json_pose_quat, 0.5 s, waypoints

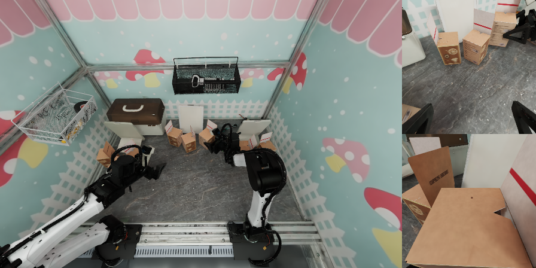R 466 -130 98, 65 70 -31, 74 -68 2, 69. L 284 145 175, 75 -44 -49, -50 -87 0, 93. Camera -55 -76 795, 63 0 -77, 0 -100 0
{"right": {"position": [0.466, -0.130, 0.098], "rotation": [0.229, -0.737, -0.331, -0.542], "gripper": 0.069}, "left": {"position": [0.284, 0.145, 0.175], "rotation": [0.132, 0.833, -0.223, 0.488], "gripper": 0.093}}

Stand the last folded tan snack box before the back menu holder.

{"right": {"position": [0.509, -0.113, 0.080], "rotation": [0.202, -0.751, -0.288, -0.558], "gripper": 0.059}, "left": {"gripper": 0.094}}
